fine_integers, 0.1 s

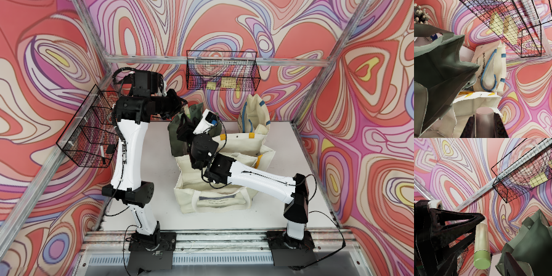R 334 134 440, 97 23 10, 24 -72 -65, 50. L 402 160 450, 65 -54 -54, 6 -67 74, 17. Camera -119 80 886, 63 -2 -78, -1 -100 1
33427,13371,43954,-16977,4169,-17255,4959,40214,15991,45017,22065,4323,7829,1726

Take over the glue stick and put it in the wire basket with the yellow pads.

34341,13729,43727,-17118,3880,-17082,4946,40224,15989,45006,22066,4327,7825,1236
